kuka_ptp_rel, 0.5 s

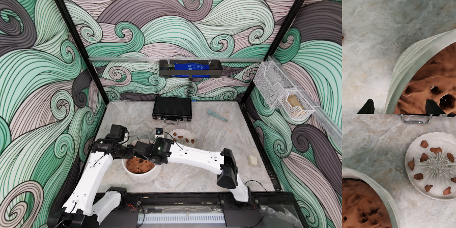R joints 74 123 121 -78 30 72, 201 104 186, 52 1 -85, 0 -100 -1, 55. L joints -6 58 53 -66 -1 -7, 207 286 161, 33 -1 -94, 0 -100 1, 55. Camera -131 60 885, 64 -2 -77, -1 -100 1

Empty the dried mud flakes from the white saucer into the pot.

R: PTP_REL {A1 -8.00, A2 -12.33, A3 -17.95, A4 10.60, A5 -7.75, A6 -5.93}
R: GRIP(55.2)
L: PTP_REL {A1 2.63, A2 -0.81, A3 6.76, A4 -7.46, A5 1.48, A6 2.96}
